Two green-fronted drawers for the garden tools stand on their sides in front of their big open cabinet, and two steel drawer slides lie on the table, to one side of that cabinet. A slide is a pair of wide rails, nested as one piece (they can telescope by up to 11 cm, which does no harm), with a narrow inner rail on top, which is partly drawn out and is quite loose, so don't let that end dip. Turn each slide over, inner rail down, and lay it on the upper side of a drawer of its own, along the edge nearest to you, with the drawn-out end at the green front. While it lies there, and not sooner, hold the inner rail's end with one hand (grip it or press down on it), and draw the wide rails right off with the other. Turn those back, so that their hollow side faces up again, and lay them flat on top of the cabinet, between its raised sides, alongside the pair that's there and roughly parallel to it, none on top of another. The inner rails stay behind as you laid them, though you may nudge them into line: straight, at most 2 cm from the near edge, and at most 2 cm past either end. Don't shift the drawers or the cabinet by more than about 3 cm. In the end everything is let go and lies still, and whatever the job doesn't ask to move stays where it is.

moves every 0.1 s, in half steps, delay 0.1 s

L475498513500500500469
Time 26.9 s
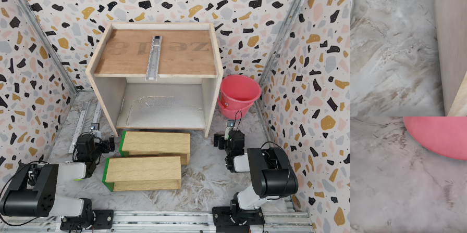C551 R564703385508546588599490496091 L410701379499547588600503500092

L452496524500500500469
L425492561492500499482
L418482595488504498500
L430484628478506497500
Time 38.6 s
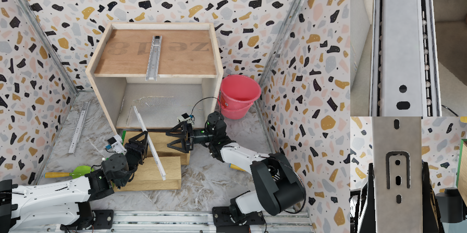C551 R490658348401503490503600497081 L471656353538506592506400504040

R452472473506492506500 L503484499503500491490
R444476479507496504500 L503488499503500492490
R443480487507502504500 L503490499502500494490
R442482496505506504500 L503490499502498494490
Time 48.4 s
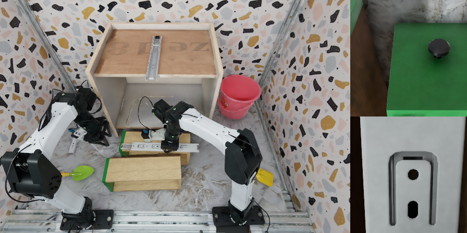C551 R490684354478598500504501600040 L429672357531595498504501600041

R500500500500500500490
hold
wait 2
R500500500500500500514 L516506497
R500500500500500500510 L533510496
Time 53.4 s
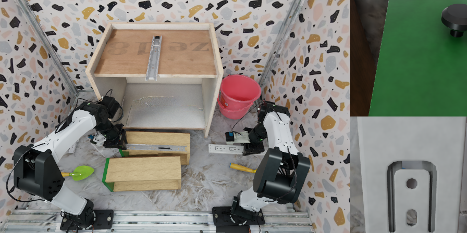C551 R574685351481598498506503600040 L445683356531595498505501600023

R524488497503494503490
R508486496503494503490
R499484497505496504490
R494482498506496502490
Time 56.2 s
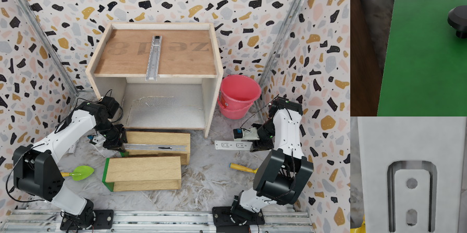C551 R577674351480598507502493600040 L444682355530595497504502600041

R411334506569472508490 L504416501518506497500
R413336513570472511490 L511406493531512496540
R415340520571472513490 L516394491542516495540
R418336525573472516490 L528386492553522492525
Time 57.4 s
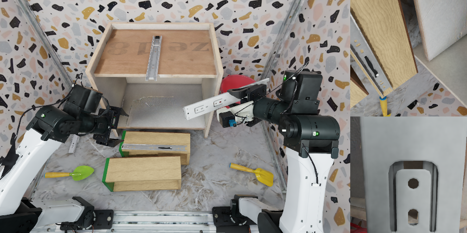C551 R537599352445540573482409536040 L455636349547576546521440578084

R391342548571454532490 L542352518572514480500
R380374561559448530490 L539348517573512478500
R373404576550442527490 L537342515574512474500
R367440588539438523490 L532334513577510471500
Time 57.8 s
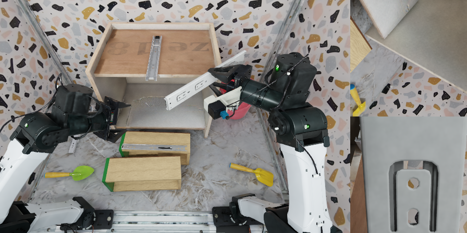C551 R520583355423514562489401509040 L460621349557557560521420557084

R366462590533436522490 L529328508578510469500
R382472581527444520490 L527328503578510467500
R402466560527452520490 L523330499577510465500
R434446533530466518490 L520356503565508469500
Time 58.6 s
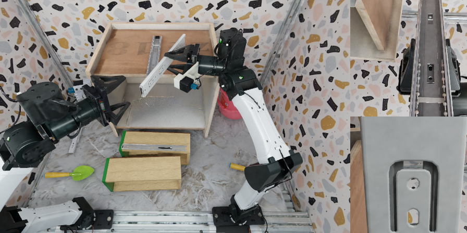C551 R492588377403505524496400505040 L465591348569511571504401511084

R494470506516500508490 L575462491517496493500
R495470509516502508490 L562460510516492491500
R497470509515502507490 L551456523514490490500
R497470509515502507490 L528450541515490488500
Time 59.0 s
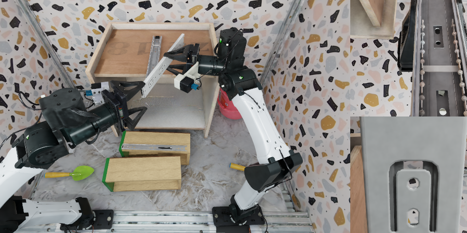C551 R491587376403504522496400504040 L479591343573510568506400508084

R497470509515502507490 L516452546515492488500
R495478509511502506490 L508452539515496488500
R496488507507500504490 L508454532515498488500
R496490505505500504490 L509454516514502490500
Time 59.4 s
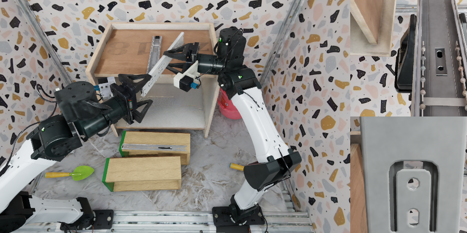C551 R491586377403503522497400503040 L481591350569509572505400507084

R499490504505502504490 L510454508514504490500
R499490504506502502490 L508456503514504490500
R499492504506502502490 L508458503513504492500
R499492504506502502490 L508458503513504492500
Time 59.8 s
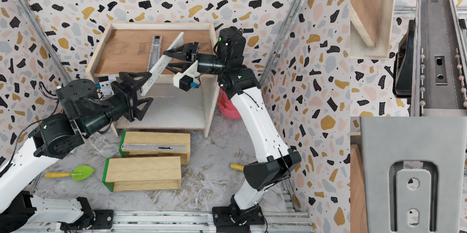C551 R491586377402503522498400504040 L482591351569509572505400507084

R499492504506502502490 L508458503513502492500
R499492504506502502490 L506462502511502491500
R501494504 L502470501509502492500
R501496504 L503482499506502496500
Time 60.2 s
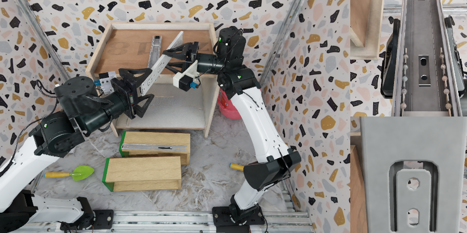C551 R491585377402502522498400502040 L482587352570505571503400504084

L500490500
hold
hold
hold
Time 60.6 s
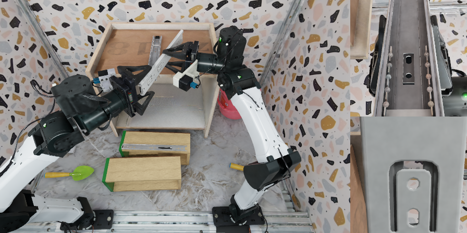C551 R491585377402501522499400501040 L483585351570501571501400501084

hold
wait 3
L492504499500498500460
L485506499500496500460
L485506499500496500460
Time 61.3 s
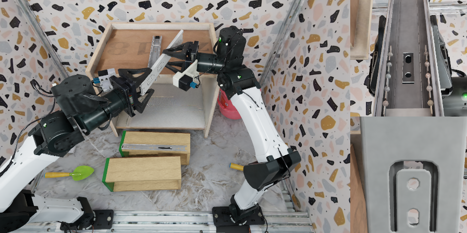C551 R491585377402502522499400501040 L482585352570502571501400501056

L488506498500496500460
R498516506494500498528 L483478494507498492461
R497530509487500496528 L477450488514498484461
R508526494489498496525 L477450488514498484461
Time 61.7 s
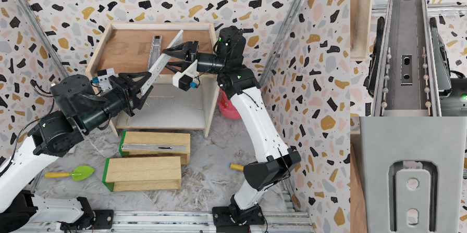C551 R490585377402501522499400500054 L482585352570501572501400501040

R518524477489498496500 L479450487514498484490
R536520449491496497500 L480450485514498484490
R553510423494496498500 L481452487514498484490
R562498409 L479456493517496493490
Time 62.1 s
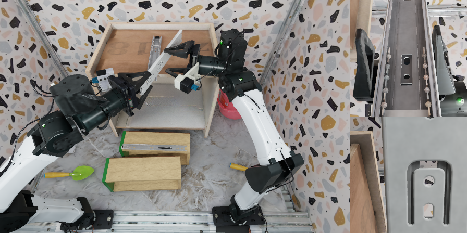C551 R493587375403502523498400502066 L482585352570501572501400501040

R556496407498494499500 L477462499523496501490
R544506426496494499500 L470470515530490518490
R533522446490494499500 L466480533535486535490
R521530469486496497500 L460486550540482551490
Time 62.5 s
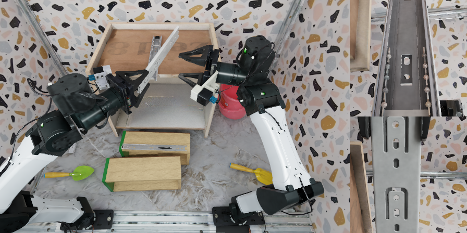C551 R503581361403499524500400495066 L479584354567501574507400494040

R514528484486496497500 L461494561540478562490
R508524490489496496500 L462504570539476568490
R504526493489496496500 L461512571535474573490
R502526494489496496500 L459510573534472575490
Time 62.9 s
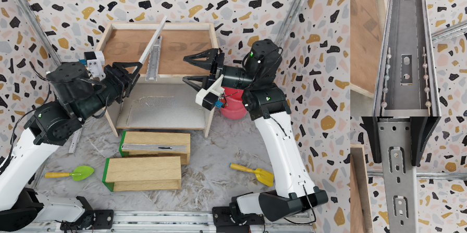C551 R505581359403499524500400496066 L473585364558507581537409481040

R502526494489496496500 L454506573532470574490
R502526494489496496500 L451502572532468576490
R502526494489496496500 L448500573530466575490
R501524496491498497500 L446500575527466577490
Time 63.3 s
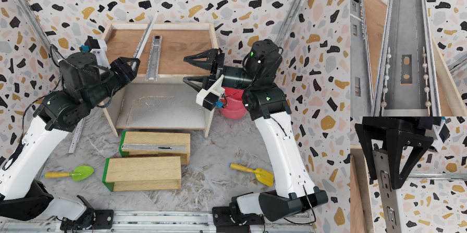C551 R505582358403499523500400497066 L467589376543515589570432478040

R499518496492498497500 L444500574525464576490
R501510498 L444502574521464575490
L444500572520462574490
L454504569516466566490
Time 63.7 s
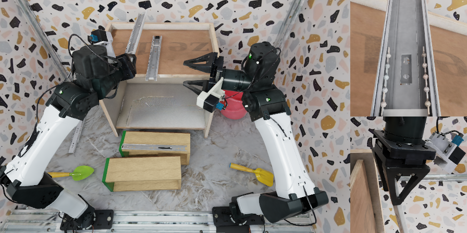C551 R505584358402501522499400501066 L461593389523519595593465485040

L461508565513468557490
L482516553506476538490
L500520544504484520490
L506526527499490508490
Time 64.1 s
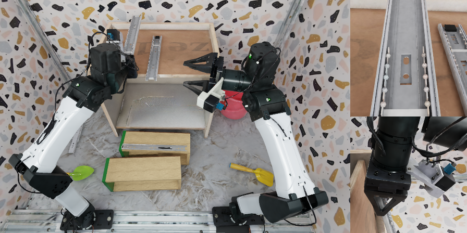C551 R505585358402501522499400501066 L457600398506524597600495495040

L507532517495494503490
L503538509491496501490
L503550509484496503490
L505558510484496505490
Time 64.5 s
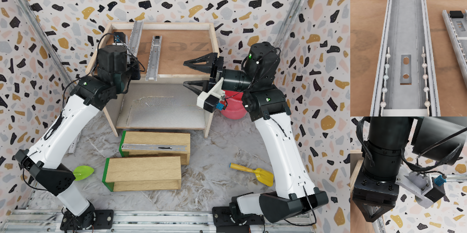C551 R505585358402501522499400501066 L458605400504527596600499496040

L506558508484496505490
L502538507489496501490
L501520504494496498490
L501510504
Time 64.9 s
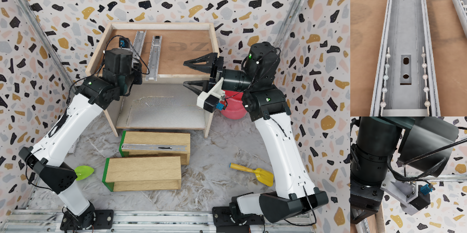C551 R505585358402501522499400501066 L459611401503534594600503496040

L501510504
L501510504
L501510504
L501510504
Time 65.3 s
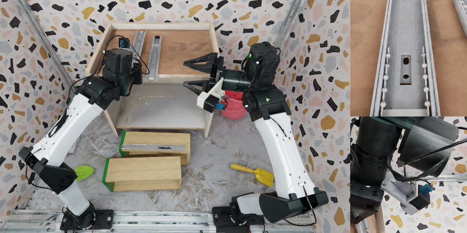C551 R505585358402501522499400501066 L459611401503535594600502496040

L501510504
L501508504
L501508504
L499508504
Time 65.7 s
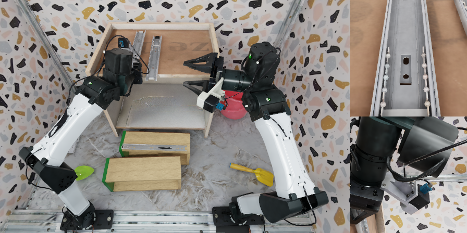C551 R505585358402501522499400501066 L459611401503535594600500497040

L499508502
L501508503
L499508502
L499508502
L500508500
L500508500
L500504500497500501515
L497502501497500501515
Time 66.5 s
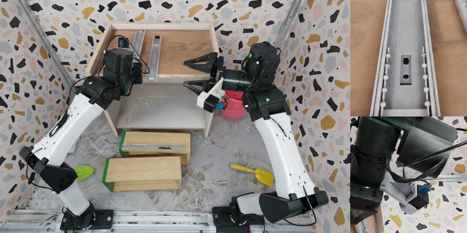C551 R505584358402501522499400501066 L459611401502534594600500497040

L497500501497500501514
hold
L496482488503500499500
L490462480507498498500
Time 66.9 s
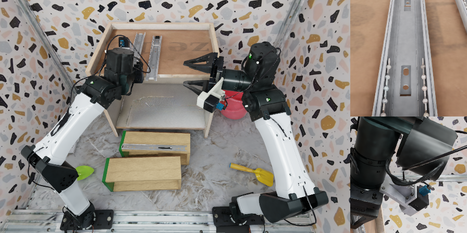C551 R505584358402501522499400501066 L459611402501534594600500499053

L487448462507496498500
L484434446507496498500
L484426410509498497500
L484428385508498496500
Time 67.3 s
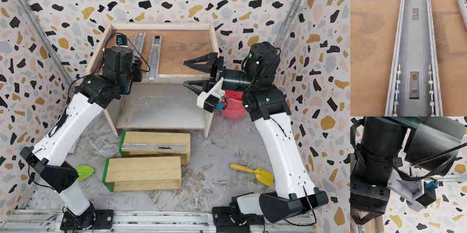C551 R505584358402501522499400501066 L458607400499531595600501501053

L474438358505498497500
L460446348506498496500
L443480367501498498507
L432514393496500501507
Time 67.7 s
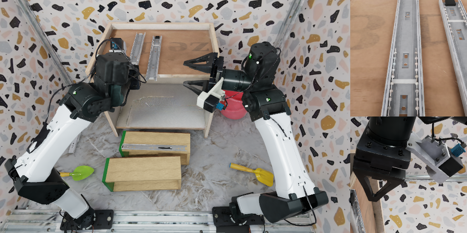C551 R505584358402501522499400501066 L459599381501528596600500499054

L420558437488500504500
L413588464485502508500
L405602489482504509500
L406600498484510505500
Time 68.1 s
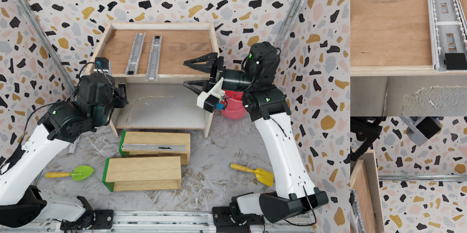C551 R505584358402501522499400501066 L448608372497533594600504501059

L410588506489514503500
L412584511491518501500
L416580518494520500500
L418578523496522501500
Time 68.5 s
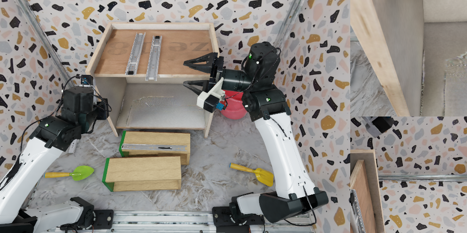C551 R505584358402501522499400501066 L424631374489546588599510507059

L419574528496524499500
L418572532498524499500
L416568535501522498500
L416572542503522499500
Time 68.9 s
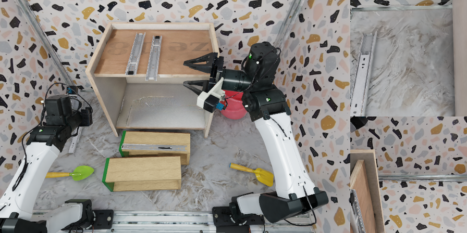C551 R505584358402501522499400501066 L402650378487555583599511509059

L416578548501520496500
L413578551504520495500
L415576558506518494500
L416574563508516494500
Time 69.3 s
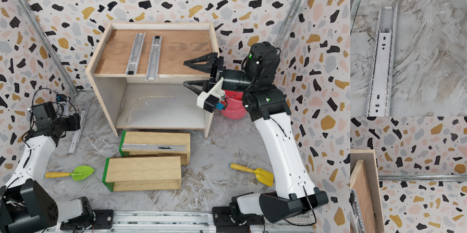C551 R505584358402501522499400501066 L382669384488562577599507509059

L430574569510514495500
L441572575512512496500
L463570580514510496500
L477568583513508498500
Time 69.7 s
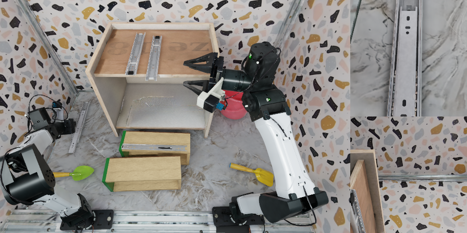C551 R505584358402501522499400501066 L368690392492567574600502510059

L490554579513508500500
L498542575513508500500
L506520559511508499500
L511508544509508499500
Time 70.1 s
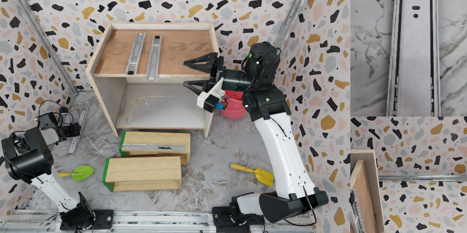C551 R505584358402501522499400501066 L366708399494570571600499509059

L509488530509506499500
L506476525509504499500
L507470523509504499500
L508470522509504499500
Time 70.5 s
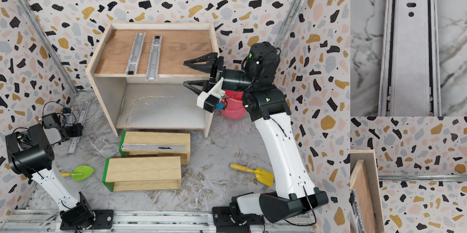C551 R505584358402501522499400501066 L366712401495570571600499508059

L508474520509504499500
L509476518507504498500
L508478515507504498500
L507482511505504497500
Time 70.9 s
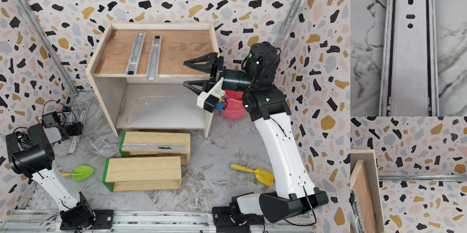C551 R505584358402501522499400501066 L366710403495569573600500508059

L507490504
L506494502
L504494499
L503494499
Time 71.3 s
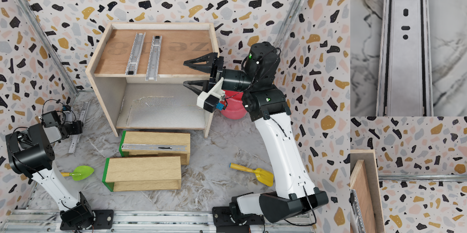C551 R505584358402501522499400501066 L367709404496567574600499506059

L501496498
L501496498
L498496499
L499496497
L498496499
hold
L500496500
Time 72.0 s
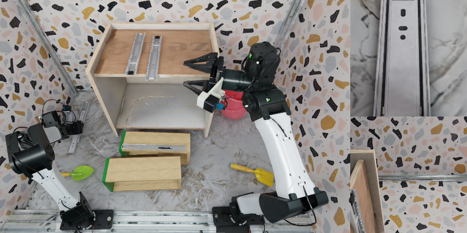C551 R505584358402501522499400501066 L367709404497567574600498506059

L498496499
L498496499
L498496499
hold
